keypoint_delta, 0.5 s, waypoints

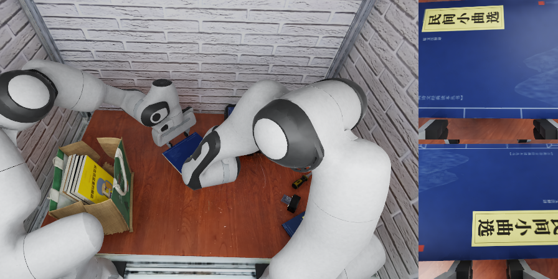R -13 806 534, -24 94 25, 73 1 68, 29. L -114 794 644, 13 99 -11, -73 2 -68, 76. Camera 891, 2 78 63, 100 -3 0

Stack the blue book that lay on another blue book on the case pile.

R523444530488496493487496507 L540459493508495479503502497
